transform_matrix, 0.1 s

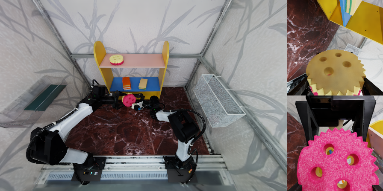R 386 31 222, 34 94 6, 50 -23 84, 80. L 367 79 247, 33 -85 -41, 50 -21 84, 77. Camera -50 -59 799, 64 0 -77, 0 -100 0
right matrix: -0.799 0.497 0.337 0.386 0.255 -0.227 0.940 0.031 0.544 0.837 0.055 0.222; gripper: 0.080
left matrix: 0.799 0.505 0.327 0.367 0.482 -0.210 -0.851 0.079 -0.361 0.837 -0.411 0.247; gripper: 0.077

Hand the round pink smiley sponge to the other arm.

right matrix: -0.806 0.500 0.317 0.384 0.235 -0.221 0.947 0.033 0.543 0.837 0.061 0.224; gripper: 0.067
left matrix: 0.799 0.504 0.328 0.367 0.482 -0.210 -0.851 0.079 -0.360 0.837 -0.411 0.247; gripper: 0.064
